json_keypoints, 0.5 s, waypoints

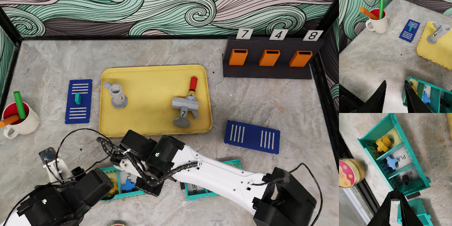R 176 58 88, -5 23 -97, 93 -34 -13, 19. L 183 259 140, 61 30 -74, 49 -87 5, 40. Camera 3 2 901, 43 -1 -90, 0 -100 0
{"right": {"points": [182.5, 29.9, 205.0, 158.2, 64.3, 90.9, 194.5, 51.0, 85.8]}, "left": {"points": [110.8, 222.8, 228.9, 198.1, 232.7, 141.9, 168.7, 285.1, 139.1]}}

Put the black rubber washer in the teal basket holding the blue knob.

{"right": {"points": [183.3, 29.5, 182.4, 167.7, 61.1, 67.2, 186.5, 54.2, 64.5]}, "left": {"points": [110.8, 222.8, 228.8, 198.1, 232.7, 141.8, 168.6, 285.2, 139.0]}}
